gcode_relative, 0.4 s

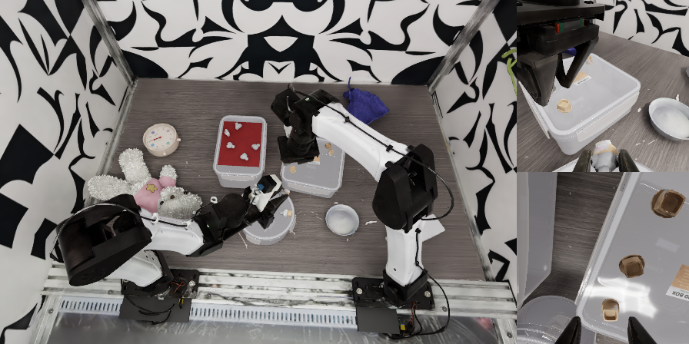R 328 -38 119, 6 8 -99, 18 -98 -7, 33. L 222 -8 120, 61 -75 -26, -77 -63 3, 20. Camera -99 29 843, 47 3 -88, 5 -100 -1

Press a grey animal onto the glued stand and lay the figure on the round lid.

T1 G91 G1 X0.7 Y0.4 Z0.3 A0.1 B0.0 C-0.1 S32.4
T2 G91 G1 X0.2 Y0.2 Z0.4 A0.0 B0.1 C0.1 S0.0
